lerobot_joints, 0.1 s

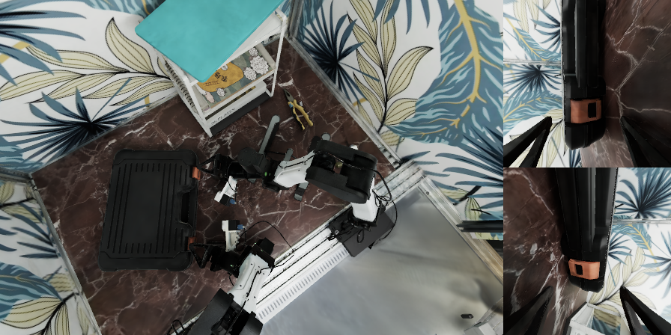R joints 33 122 52 51 -18 -96, 402 27 62, 57 76 -32, 21 24 95, 94. L joints -71 113 47 -58 -68 -45, 210 166 57, 80 50 -34, -21 -30 -93, 92. Camera 177 24 814, 20 -16 -97, -56 -83 2
{"right_j1.pos": 32.9, "right_j2.pos": 121.9, "right_j3.pos": 51.6, "right_j4.pos": 51.1, "right_j5.pos": -17.7, "right_j6.pos": -95.7, "right_grip.pos": 100, "left_j1.pos": -71.0, "left_j2.pos": 112.8, "left_j3.pos": 46.9, "left_j4.pos": -58.4, "left_j5.pos": -68.4, "left_j6.pos": -45.4, "left_grip.pos": 98}

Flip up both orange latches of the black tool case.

{"right_j1.pos": 33.0, "right_j2.pos": 123.6, "right_j3.pos": 52.1, "right_j4.pos": 54.1, "right_j5.pos": -20.8, "right_j6.pos": -97.1, "right_grip.pos": 100, "left_j1.pos": -71.0, "left_j2.pos": 112.8, "left_j3.pos": 46.9, "left_j4.pos": -58.4, "left_j5.pos": -68.4, "left_j6.pos": -45.4, "left_grip.pos": 100}
